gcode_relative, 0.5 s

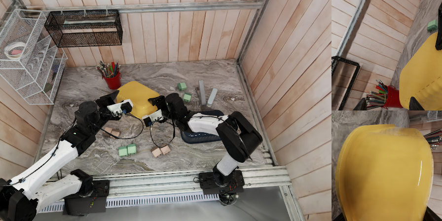R 338 -11 134, 61 66 -44, 42 21 89, 74. L 309 119 266, 85 -49 -20, -40 -35 -85, 49. Camera -188 -47 948, 52 -3 -85, -7 -100 -1

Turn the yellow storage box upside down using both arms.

T1 G91 G1 X1.7 Y14.5 Z-51.8 A-3.3 B-3.7 C-0.2 S33.7
T2 G91 G1 X0.1 Y-0.1 Z-0.3 A0.0 B0.0 C0.0 S50.0
